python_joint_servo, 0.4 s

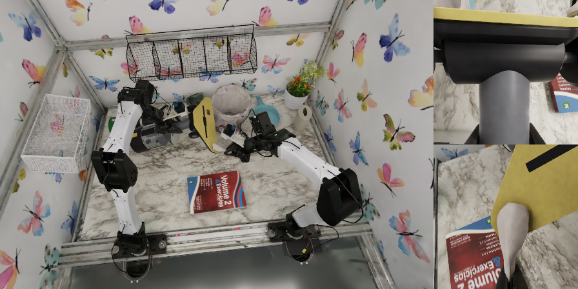R joints 24 79 62 -34 -41 -30, 271 -67 205, 17 79 -59, 94 -31 -15, 6. L joints -11 118 122 -82 42 77, 391 117 237, 2 -68 -74, -100 3 -6, 36. Camera -187 3 970, 54 -4 -84, -10 -100 -2
right.servo_j([0.417, 1.385, 1.075, -0.600, -0.709, -0.518])
right.gripper.move(0.006)
left.servo_j([-0.192, 2.057, 2.134, -1.437, 0.727, 1.339])
left.gripper.move(0.036)

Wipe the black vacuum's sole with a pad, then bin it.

right.servo_j([0.291, 1.349, 1.183, -0.818, -0.761, -0.637])
right.gripper.move(0.000)
left.servo_j([-0.190, 2.061, 2.142, -1.455, 0.729, 1.332])
left.gripper.move(0.000)
